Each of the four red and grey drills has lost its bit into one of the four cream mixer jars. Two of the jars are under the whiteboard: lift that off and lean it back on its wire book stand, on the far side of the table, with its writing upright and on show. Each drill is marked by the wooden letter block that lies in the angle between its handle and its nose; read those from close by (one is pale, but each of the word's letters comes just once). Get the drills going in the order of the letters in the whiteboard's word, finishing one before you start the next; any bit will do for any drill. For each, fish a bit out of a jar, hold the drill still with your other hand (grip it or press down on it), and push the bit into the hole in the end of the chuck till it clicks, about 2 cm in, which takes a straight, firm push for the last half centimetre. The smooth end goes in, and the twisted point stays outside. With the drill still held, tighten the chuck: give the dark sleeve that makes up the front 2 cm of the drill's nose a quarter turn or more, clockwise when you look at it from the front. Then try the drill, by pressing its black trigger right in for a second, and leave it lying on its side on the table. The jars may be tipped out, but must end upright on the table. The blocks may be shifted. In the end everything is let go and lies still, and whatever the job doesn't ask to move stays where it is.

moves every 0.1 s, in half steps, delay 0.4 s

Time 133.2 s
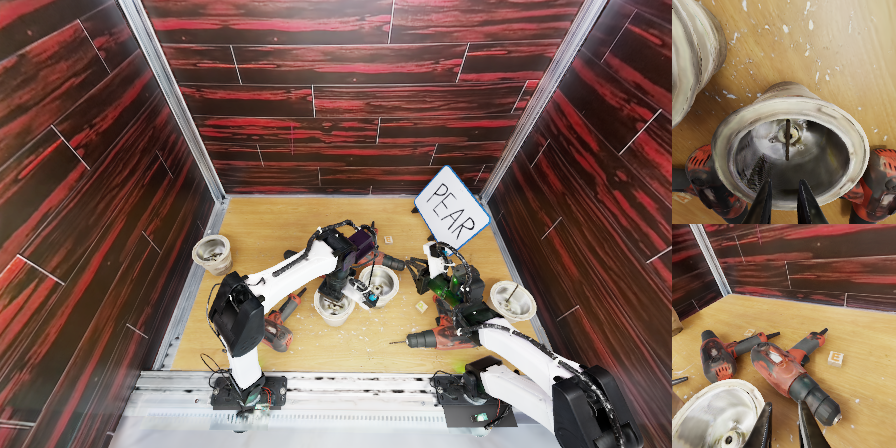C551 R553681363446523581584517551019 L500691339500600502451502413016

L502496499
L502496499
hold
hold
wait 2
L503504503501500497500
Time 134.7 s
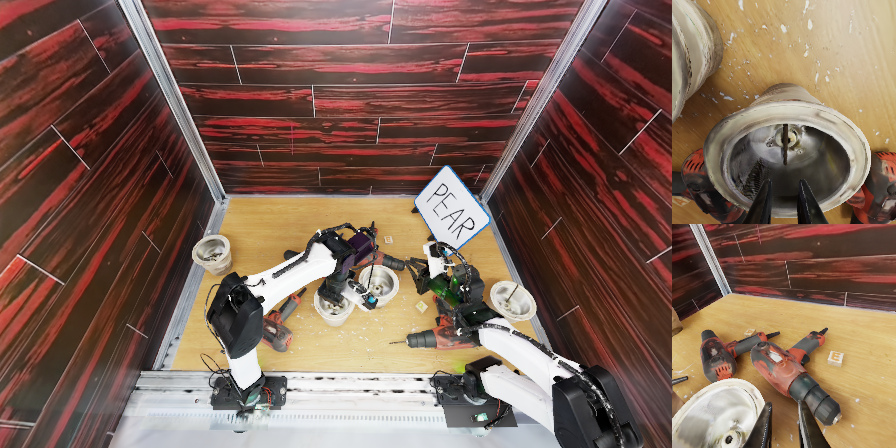C551 R553681363446523581584517551019 L500694338500600503451502413016

L505528509
L504530507
L504530507
L502530506
L499530504498500501500
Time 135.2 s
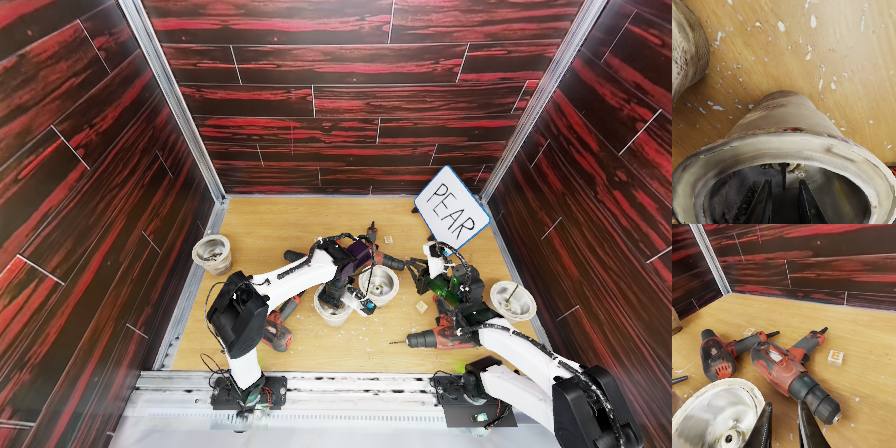C551 R553681363446523581584517551019 L499700338501600503451503413016

L499530503
L496530501495500504500
L496530501495500504500
L499526503
L499524503
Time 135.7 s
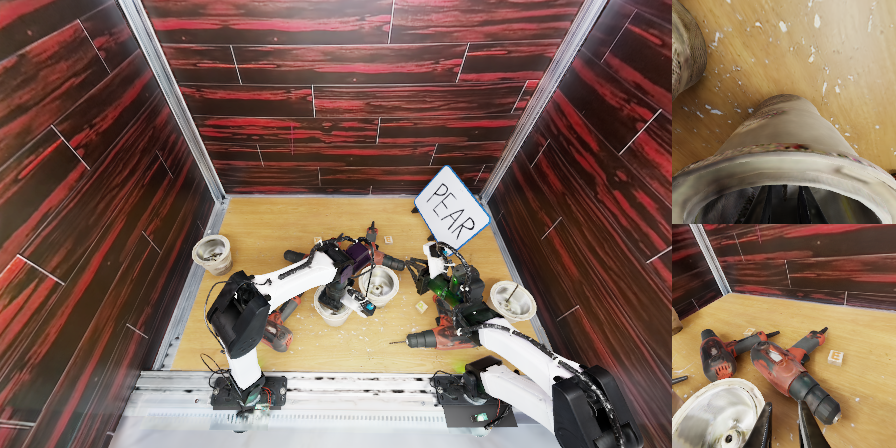C551 R553681363446523581584517551019 L500703338501600503451504413016

L497524503
L498524501
L497524503495500504484
L496524501495500504484
L498522501
L498520501
L496520501
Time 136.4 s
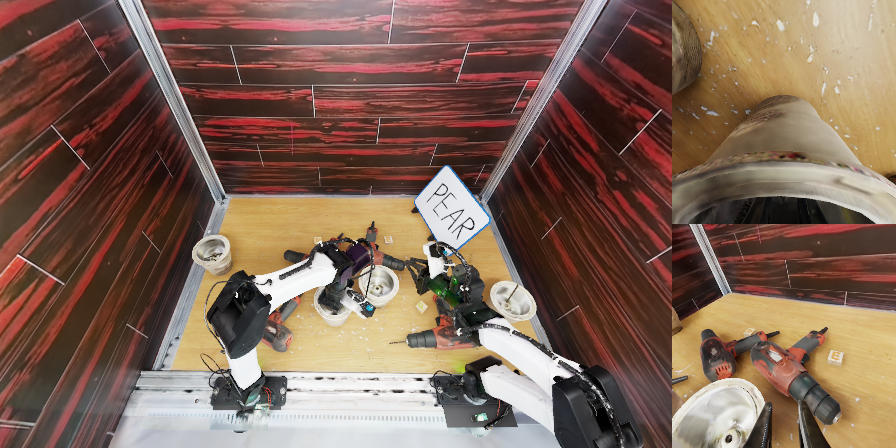C551 R553681363446523581584517551019 L499704337501600503451503413010

L496520501
L496520501
L496520501
L496520499
L496520501
L496520501
L496520501
L496520499
L496520499
L496520499
L496520499
L496520499
L496520499
L496520499
L493518498495500506497
L492516496495500506497
L489502493494500506497
L486490490492500509497
L488462489492500509497
L488436489492500509497
L496422495497500503497
L503422501501500497497
L499448498
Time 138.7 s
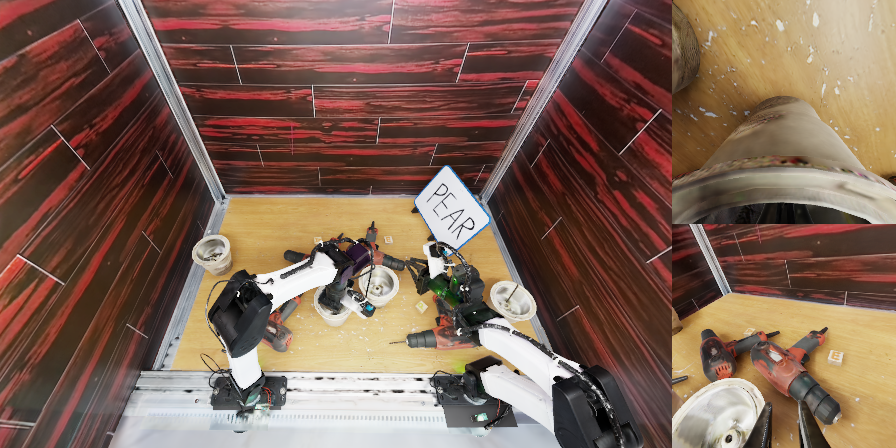C551 R553681363446523581584517551019 L499704337500600502451502413003

L496466495
L496478493
L499478496
L502480499
L503484501
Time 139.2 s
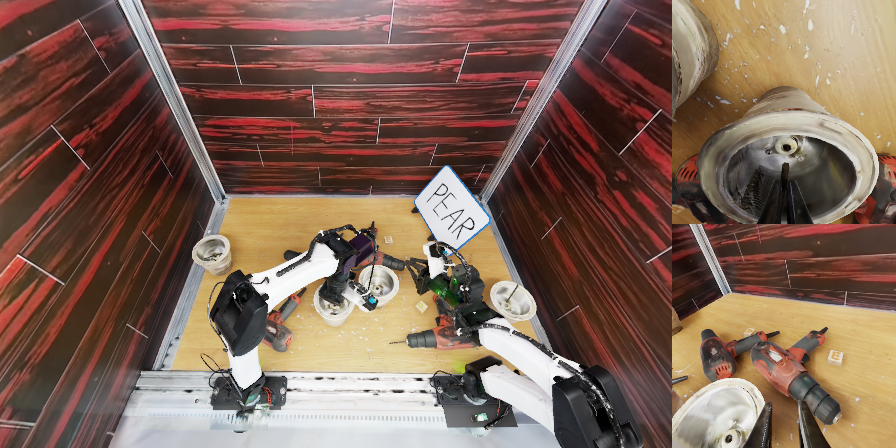C551 R553681363446523581584517551019 L500695338499600501451500413003

L502490499
L502492499
L502494499
hold
hold
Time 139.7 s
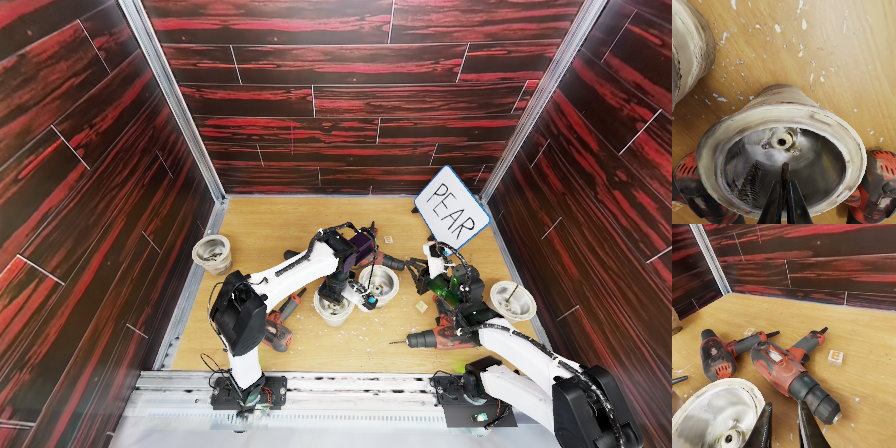C551 R553681363446523581584517551019 L499693337499600500451499413003

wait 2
L504500501501498497498
L507498502501496496498
R499498503 L516492505499488490498
R499500503501498502500 L524486509497482484498
L536476516498472475498
R499500503 L541472523497464472498
R499498503 L546468527497458465498
